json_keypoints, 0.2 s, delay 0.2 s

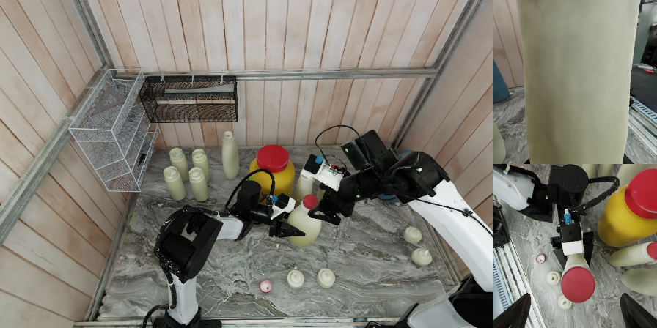R 246 -50 333, 24 55 -80, 90 -43 -2, 90. L 257 -31 179, -29 -96 -4, -96 29 0, 44. Camera -139 101 911, 66 4 -75, 3 -100 -3
{"right": {"points": [217.4, -115.9, 429.2, 196.7, -26.7, 334.2, 295.9, -73.9, 331.8]}, "left": {"points": [291.9, 83.7, 183.7, 226.4, -21.8, 179.0, 288.1, -40.4, 178.8]}}

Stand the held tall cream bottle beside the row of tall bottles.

{"right": {"points": [224.2, -107.4, 405.2, 205.8, -16.9, 310.7, 305.8, -63.6, 311.0]}, "left": {"points": [292.0, 83.6, 183.7, 247.7, -28.2, 179.0, 266.8, -34.0, 178.9]}}
